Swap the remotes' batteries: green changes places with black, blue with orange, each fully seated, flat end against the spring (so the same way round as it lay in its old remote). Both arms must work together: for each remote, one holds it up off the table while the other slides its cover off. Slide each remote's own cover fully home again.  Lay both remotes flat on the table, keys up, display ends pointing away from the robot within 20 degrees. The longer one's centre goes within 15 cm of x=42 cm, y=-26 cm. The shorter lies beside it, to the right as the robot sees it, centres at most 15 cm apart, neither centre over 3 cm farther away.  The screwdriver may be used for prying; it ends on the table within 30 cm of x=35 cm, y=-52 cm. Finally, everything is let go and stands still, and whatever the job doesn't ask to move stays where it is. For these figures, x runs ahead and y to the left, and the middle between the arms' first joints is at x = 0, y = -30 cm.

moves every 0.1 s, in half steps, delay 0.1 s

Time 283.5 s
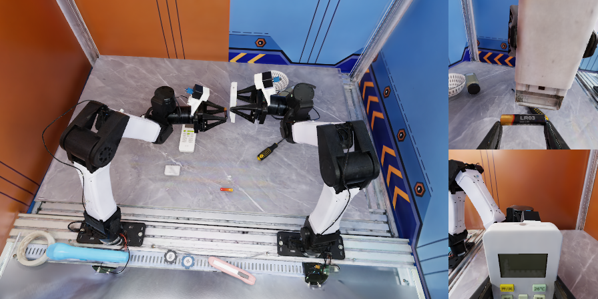C560 R507648373400494506506501600052 L503667376600504505506491401042

L506466496517504491500
L506468496515504491500
L506468496515504491500
L506468496515504491500
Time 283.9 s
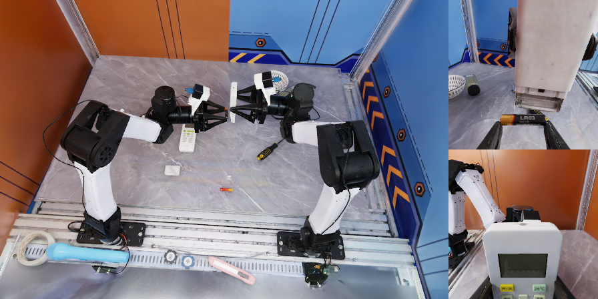C560 R507648373400494506506501600052 L504666376600503505505492400042

L506472496515504491500
L504478498512504493500
L502488498508502495500
L500496500
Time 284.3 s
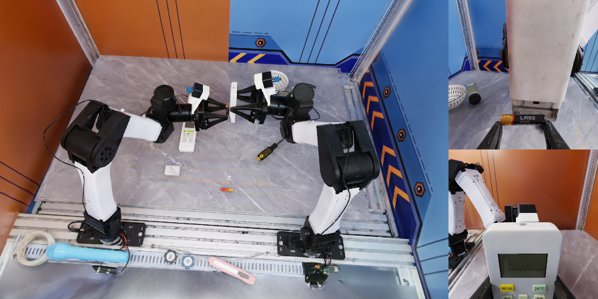C560 R507648373400494506506501600052 L504662376600499503503499400042

hold
hold
L500504500
hold
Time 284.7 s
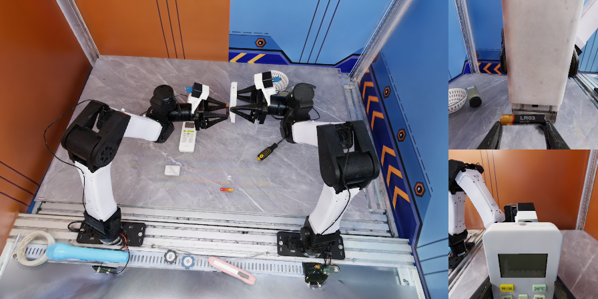C560 R507648373400494506506501600052 L504662376600498503503500400042

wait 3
L502504498
L504506496498498502500
L505506492
L505508492498496502500
L506506496
L506506500498494502500
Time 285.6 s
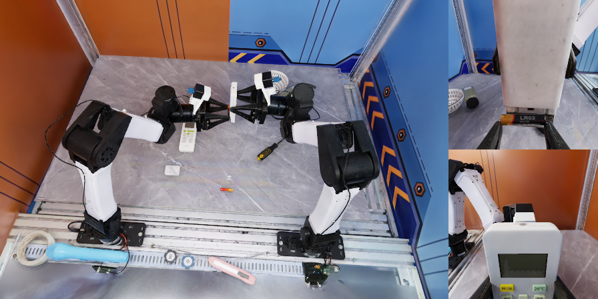C560 R507648373400494506506501600052 L506662374600499502502499400042

L502504500
L500504500
L500504500
L500504500
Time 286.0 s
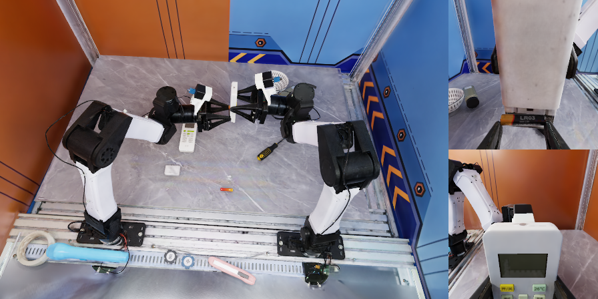C560 R508648373400494506506502600052 L506663374600499503503499400042

hold
L500504498
L498502496
hold
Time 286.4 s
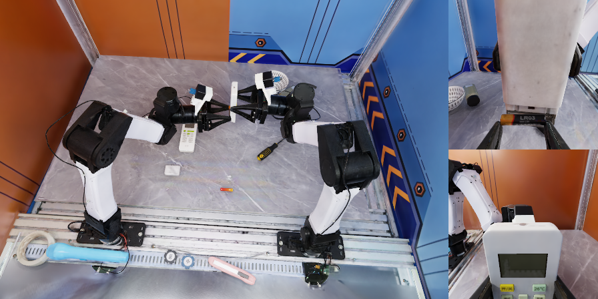C560 R508648373400494506506502600052 L507663375600500505505498400042

L498496496
L500492498
L500490498
L500488498
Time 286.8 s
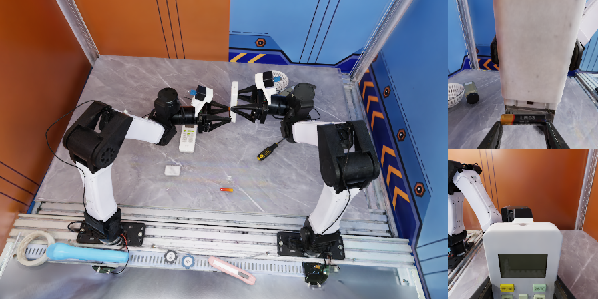C560 R508648373400494506506502600052 L507665374600500505505497400042

L500490500
L498490500
L500494500
hold
hold
